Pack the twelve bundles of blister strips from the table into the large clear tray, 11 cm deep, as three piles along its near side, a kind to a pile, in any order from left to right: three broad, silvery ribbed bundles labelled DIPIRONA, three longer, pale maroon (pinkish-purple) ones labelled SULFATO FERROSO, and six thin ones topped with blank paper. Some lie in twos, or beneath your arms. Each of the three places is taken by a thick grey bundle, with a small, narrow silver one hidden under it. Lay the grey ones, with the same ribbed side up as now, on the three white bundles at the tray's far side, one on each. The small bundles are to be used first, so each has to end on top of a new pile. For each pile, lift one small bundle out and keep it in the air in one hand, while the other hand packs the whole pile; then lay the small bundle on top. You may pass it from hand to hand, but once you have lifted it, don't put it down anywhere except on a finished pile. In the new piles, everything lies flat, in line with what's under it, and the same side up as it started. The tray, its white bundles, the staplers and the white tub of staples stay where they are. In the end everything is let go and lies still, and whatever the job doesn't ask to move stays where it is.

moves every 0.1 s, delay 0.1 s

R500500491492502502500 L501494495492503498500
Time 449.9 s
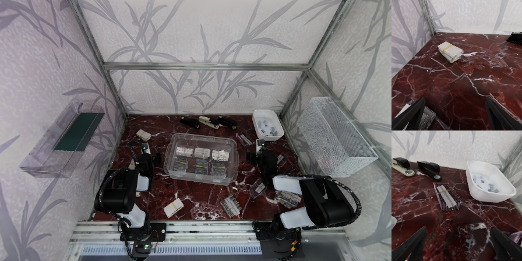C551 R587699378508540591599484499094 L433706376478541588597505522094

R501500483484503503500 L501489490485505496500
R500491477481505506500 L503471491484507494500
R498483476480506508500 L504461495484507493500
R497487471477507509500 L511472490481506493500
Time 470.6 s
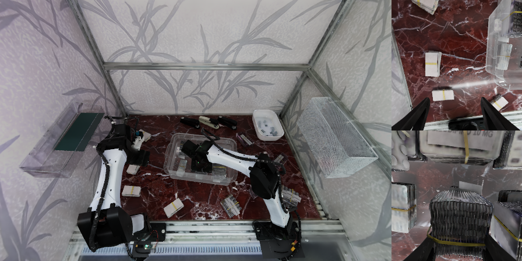C551 R508708351500598519600501492057 L434676347505595531599499486079

R500499501500500500460
R500499501500500500460
R502490499500500499490
R503481498499500498490
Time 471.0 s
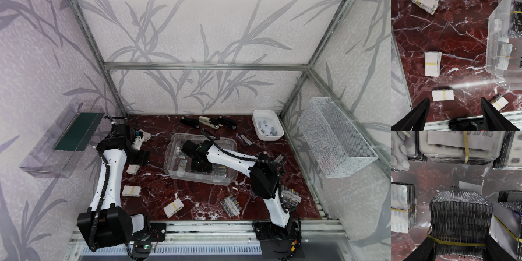C551 R508708351500598519600501492057 L434676347505595531599499486079

R502473499500500499490
R500468501501500500490
R502477499
R504486498
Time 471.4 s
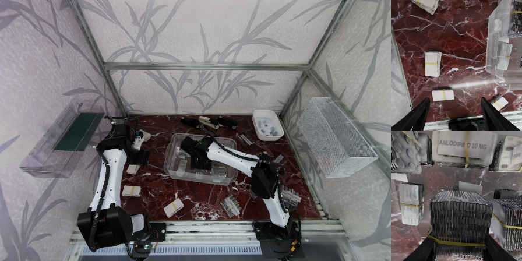C551 R507701351500598519600502492057 L434676347505595531599499486079

R505495497
R504496498
R502495499
R501495500
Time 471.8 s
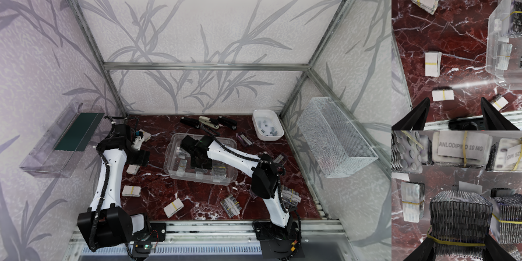C551 R508700351501598518600500492057 L434676347505595531599499486079

R500495500
R500495501
R499495501
R499495501
R499496501
R500496502
R500496502
R500496501
R500497501
R500497501
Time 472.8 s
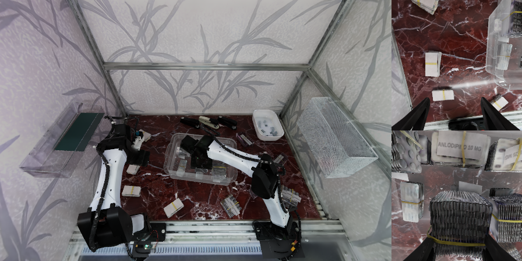C551 R508699351502598518600500492057 L434676347505595531599499486079

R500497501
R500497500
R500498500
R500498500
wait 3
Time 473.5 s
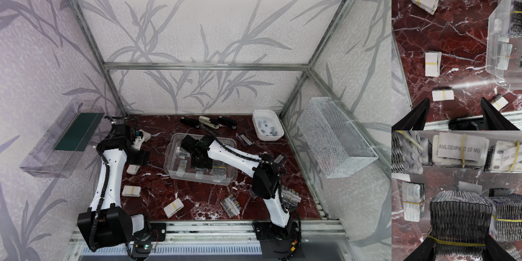C551 R508699351501598519600500492057 L434676347505595531599499486079

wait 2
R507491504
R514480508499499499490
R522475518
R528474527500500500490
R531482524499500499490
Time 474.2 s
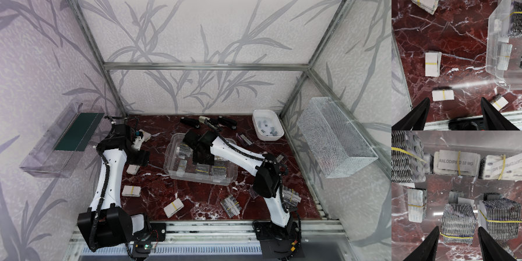C551 R511693356500598521600502492039 L434676347505595531599499486079

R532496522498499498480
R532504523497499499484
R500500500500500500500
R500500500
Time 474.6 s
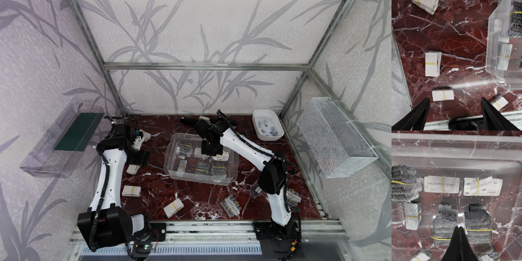C551 R521688365501597523599502489000 L434676347505595531599499486079

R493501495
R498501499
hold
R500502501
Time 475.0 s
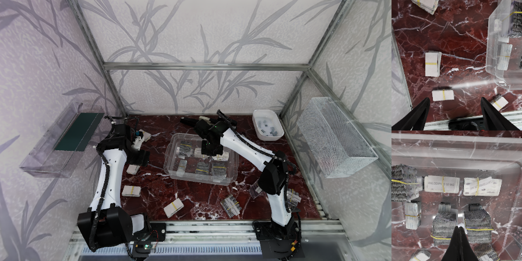C551 R520688364501597524599502490000 L434676347505595531599499486079

R500502501
R500502501
R495499490497503500540
R489496479495505501540
R481501470493505501540
R478511465492504501537
R478518465491504500530
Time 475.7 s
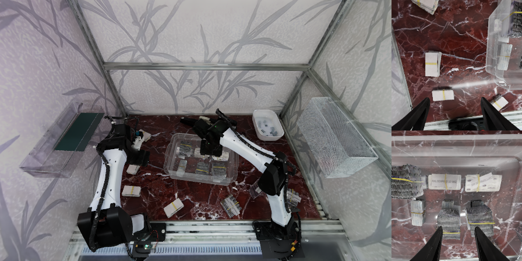C551 R517685361499597523599504487056 L434676347505595531599499486079

R483521471491504500512
R490521478492504498500
R494525483492503497500
R497528485493502496500
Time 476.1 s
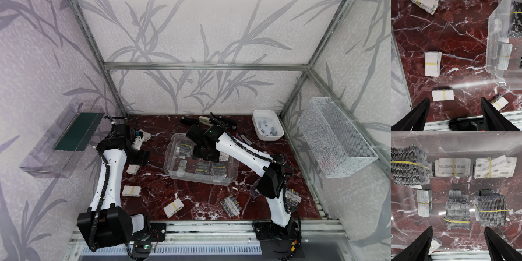C551 R512685354497598521599507485077 L434676347505595531599499486079

R498531486493501496500
R497530487493500496500
R495526489494500497500
R494524490495499498500
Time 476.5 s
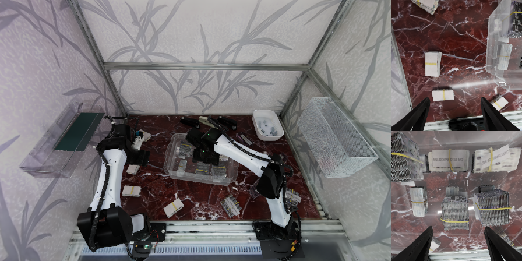C551 R512689352499598518599504483077 L434676347505595531599499486079

R494527489495499497500
R495526489495499497500
R496522491495500497500
R497520492495500497500
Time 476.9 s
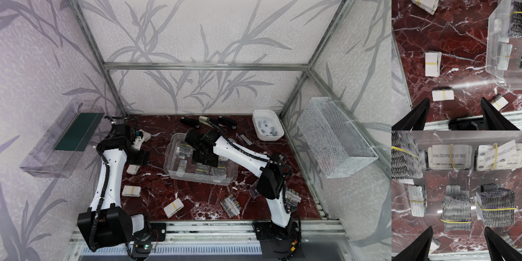C551 R511691351499598517599504484077 L434676347505595531599499486079

R498519493495500497500
R498519493495500497500
R498519493495500497500
R498518493496500497500
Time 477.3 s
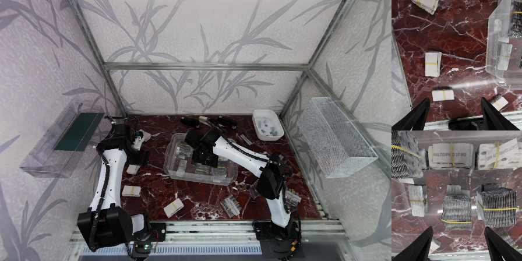C551 R511692351499599517599504484077 L434676347505595531599499486079

R499515494497500497500
R500508497
hold
hold
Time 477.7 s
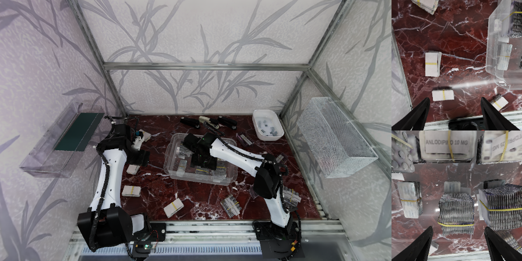C551 R510696349501599513599501484077 L434676347505595531599499486079

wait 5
R498508501498498501500
R496515502497496502500
R494520501496495503500
R496521501496496502500
R498518502497497501500
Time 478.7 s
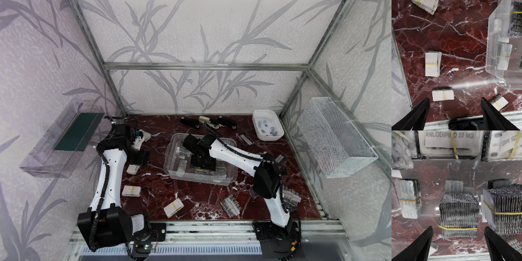C551 R509700348500599511599502486077 L434676347505595531599499486079

R500515502
R500513502
R501512502
R501511502499499500500
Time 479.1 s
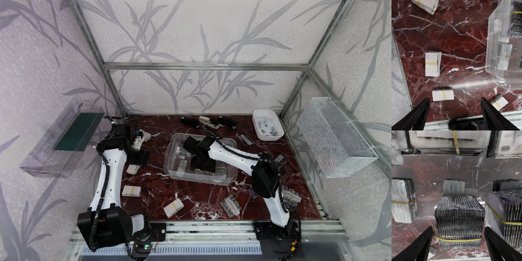C551 R509704348499600509599502487077 L434676347505595531599499486079

R501511502
R501509502
R501507502
R501505502
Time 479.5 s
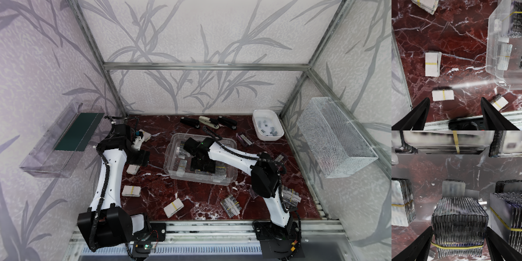C551 R509706348499600509599502487077 L434676347505595531599499486079

R502504502
R502504501
R502504501
R502504501
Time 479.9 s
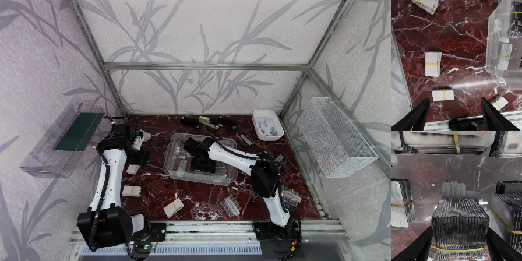C551 R509707348499600509599502488077 L434676347505595531599499486079

R501503500
hold
hold
hold
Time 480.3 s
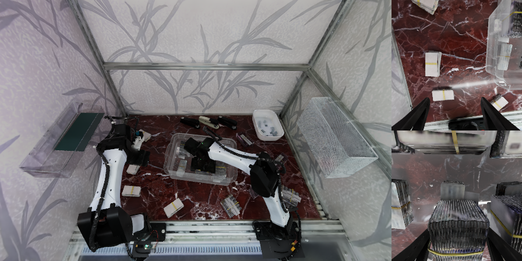C551 R510708348499600508599502488077 L434676347505595531599499486079

hold
R500500500500500499460
R500500500500500499460
R500499500500500499460
R500499500500500499460
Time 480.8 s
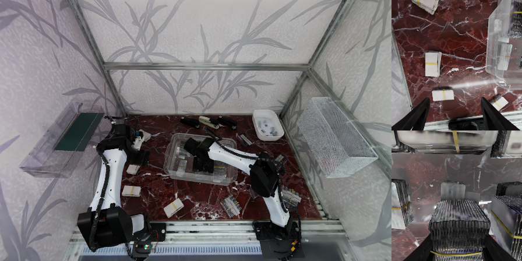C551 R510708348499600508599502488057 L434676347505595531599499486079

R500499500500500499460
R500498500501500499460
R502490498500500499490
R504481497499500498490
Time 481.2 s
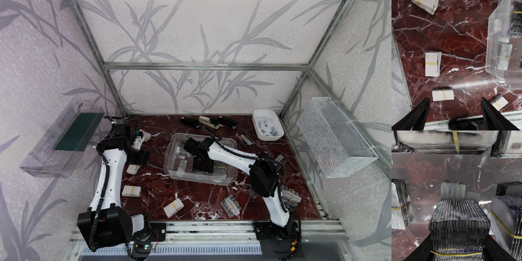C551 R510708348500600508599501488057 L434676347505595531599499486079

R502472500500500499490
R499467502502500501490
R499475501
R502485499
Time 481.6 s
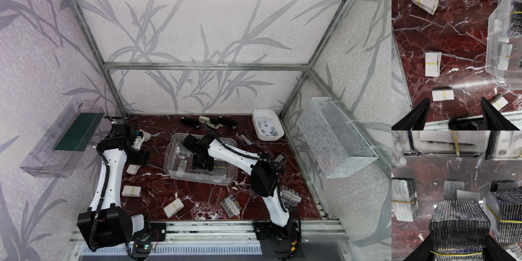C551 R509702349500600507599501488057 L434676347505595531599499486079

R503491499
R501491500
R500491501
R499491502
